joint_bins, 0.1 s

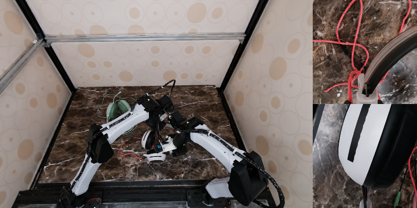R joints 32 78 60 -63 -17 -77, 188 -132 124, -4 32 -95, 94 33 7, 53. L joints -50 132 132 -80 -5 -5, 315 -63 139, 17 -8 -98, -71 -70 -7, 19. Camera -130 -54 880, 64 -1 -77, -2 -100 0

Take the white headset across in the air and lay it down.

117 125 136 116 126 123 178 127 126 123 130 127 120 0
